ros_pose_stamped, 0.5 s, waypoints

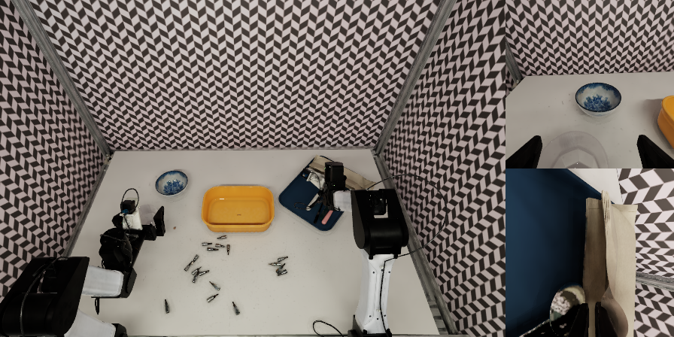R 556 -337 33, 78 -23 -58, 48 -37 79, 8. L 373 293 130, 99 -7 -15, -7 -100 1, 93. Camera -101 -35 882, 65 -1 -76, -1 -100 -1
right_pose: {position: {x: 0.5563, y: -0.3371, z: 0.0330}, orientation: {x: 0.768, y: 0.451, z: 0.310, w: 0.334}}
right_gripper: {position: 0.0077}
left_pose: {position: {x: 0.3735, y: 0.2931, z: 0.1298}, orientation: {x: 0.758, y: -0.026, z: 0.652, w: 0.027}}
left_gripper: {position: 0.0932}

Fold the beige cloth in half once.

right_pose: {position: {x: 0.5590, y: -0.3345, z: 0.0486}, orientation: {x: 0.762, y: 0.443, z: 0.327, w: 0.342}}
right_gripper: {position: 0.0000}
left_pose: {position: {x: 0.3735, y: 0.2931, z: 0.1299}, orientation: {x: 0.758, y: -0.026, z: 0.652, w: 0.027}}
